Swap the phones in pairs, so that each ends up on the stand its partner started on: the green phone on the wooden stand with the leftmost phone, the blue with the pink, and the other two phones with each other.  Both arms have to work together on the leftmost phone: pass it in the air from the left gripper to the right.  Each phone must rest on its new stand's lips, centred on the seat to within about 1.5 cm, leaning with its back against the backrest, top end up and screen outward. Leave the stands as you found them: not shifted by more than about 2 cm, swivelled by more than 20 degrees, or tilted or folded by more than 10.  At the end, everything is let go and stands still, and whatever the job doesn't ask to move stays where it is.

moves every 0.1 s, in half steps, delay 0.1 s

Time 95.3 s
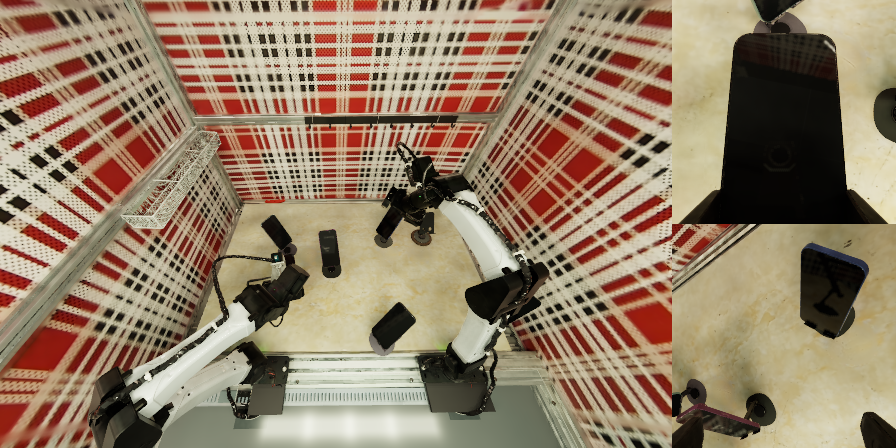C550 R549630376480585548585540466093 L457662324486577563598501520071

R498490504 L617400600544532516490
L629406615549536514490
R502506501 L639404623553538512490
R503508499 L648402627556538509490
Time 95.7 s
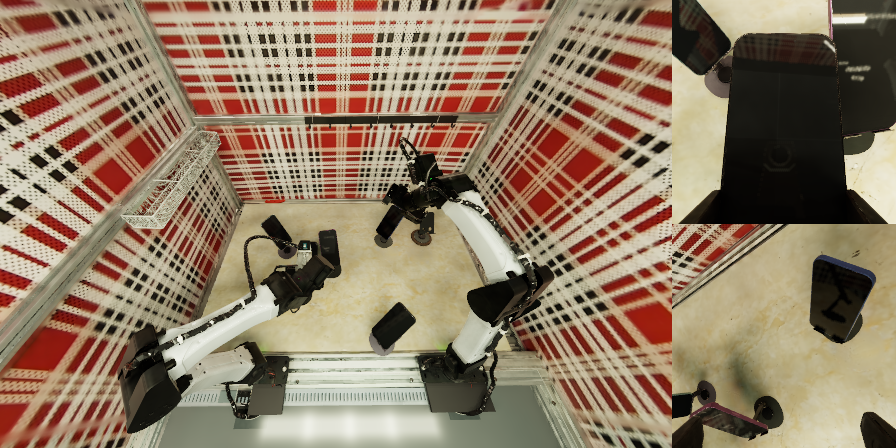C550 R549627377478583551584542467093 L474657335492571570599510501071

R503508499 L653400626559538508490
R503506499 L659402622561536509490
R503508499 L662402617563536508490
R503508499 L663404611568534509490
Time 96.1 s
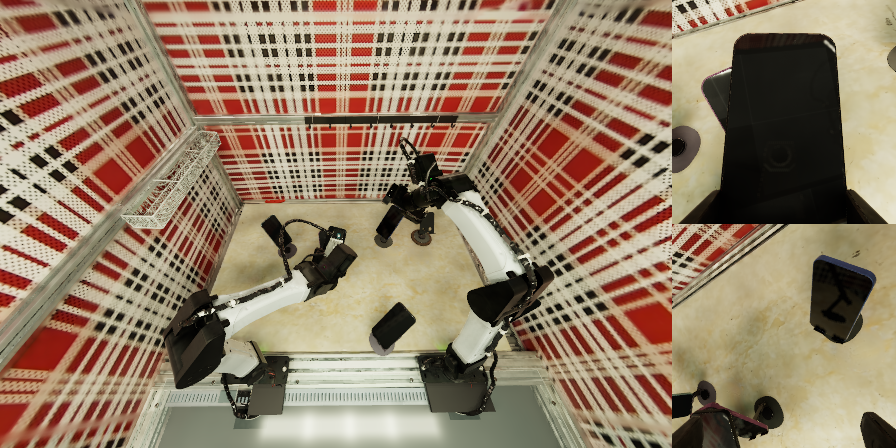C550 R549627377478583551584542467093 L499657351505560580595523478071

R503506499 L663406606571532508490
R503508499 L654410594569528507490
R503506499 L645410585568524504490
R503506499 L612414566559516499490
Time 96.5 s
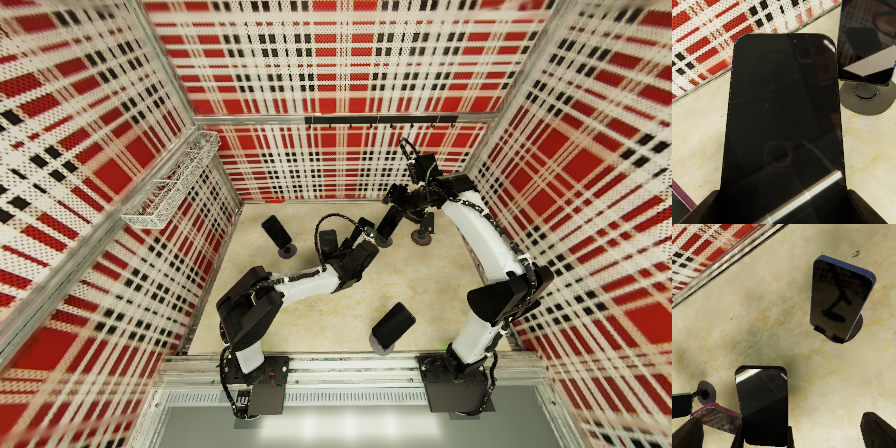C550 R549627377478583551585542467093 L522661363516546587584539463071

R502506501 L584418551552510496490
R502506501 L551412536542502488490
R500506500 L530404529536496483490
R500504500 L520400526533494481490
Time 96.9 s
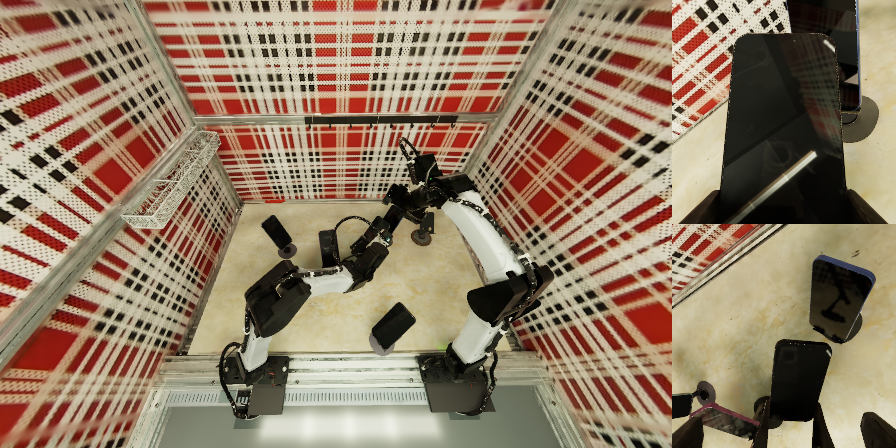C550 R549627376478583551585542467093 L530663366521539590578549461071

L518400525530492477490
L517406523527492478490
L517408520526494477490
L516420517523494478490
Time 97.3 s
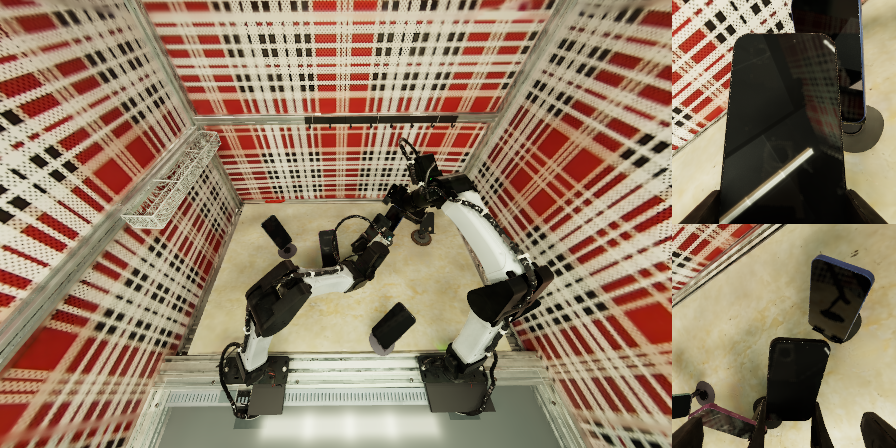C550 R549627376479583551585542467093 L531660367520535591579549464071

L510440512518496482490
L507460508511498488490
L504472505507500490490
L504482502504500493490
